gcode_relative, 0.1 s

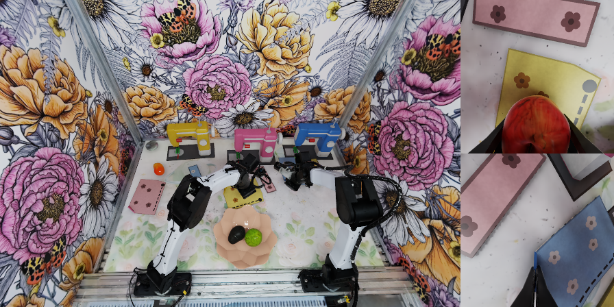R 430 -235 27, 43 16 -89, 76 -59 27, 3. L 379 -17 38, 24 -20 -95, -85 -51 -11, 64. Camera -136 68 912, 64 -2 -76, -2 -100 0

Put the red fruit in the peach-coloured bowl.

T1 G91 G1 X6.8 Y1.7 Z-0.6 A0.0 B0.0 C-0.2 S0.0
T2 G91 G1 X0.0 Y0.0 Z0.0 A0.0 B0.0 C0.0 S59.1
